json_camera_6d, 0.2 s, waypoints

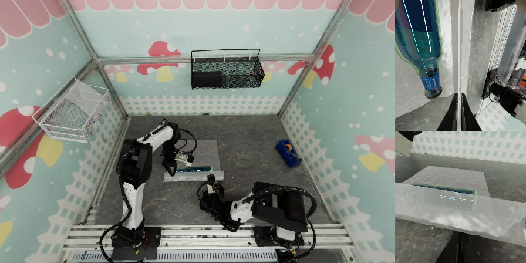R 62 262 781, -18 -46 87, 98 -19 10, 0. L -126 214 762, 8 95 30, 2 30 -96, 4. Camera 796, 0 -63 -77
{"right": {"position": [0.062, 0.262, 0.781], "rotation": [-0.121, -0.865, -0.487, 0.977, -0.191, 0.096], "gripper": 0.000}, "left": {"position": [-0.126, 0.214, 0.762], "rotation": [0.997, -0.081, -0.005, 0.019, 0.295, -0.955], "gripper": 0.004}}

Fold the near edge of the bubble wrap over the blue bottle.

{"right": {"position": [0.053, 0.258, 0.777], "rotation": [-0.103, -0.864, -0.492, 0.974, -0.189, 0.128], "gripper": 0.000}, "left": {"position": [-0.116, 0.210, 0.754], "rotation": [0.991, -0.130, -0.033, 0.006, 0.285, -0.958], "gripper": 0.000}}
